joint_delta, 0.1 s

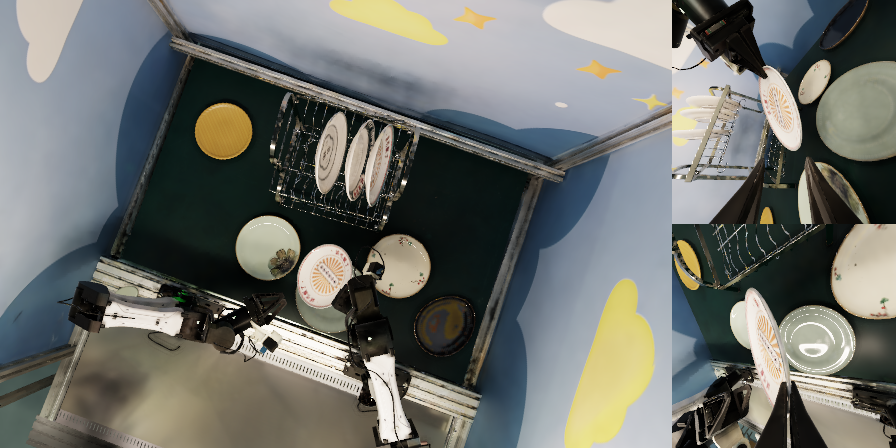R joints 34 74 77 -71 -14 47, 213 -121 235, 17 39 -90, -17 -89 -42, 4. L joints -85 49 17 15 -40 55, 132 32 196, 70 -68 -21, -42 -16 -89, 42. Camera 292 -72 1457, 7 3 -100, 34 -94 0

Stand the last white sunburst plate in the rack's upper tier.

R500487503519486504496 L500500500500500500501
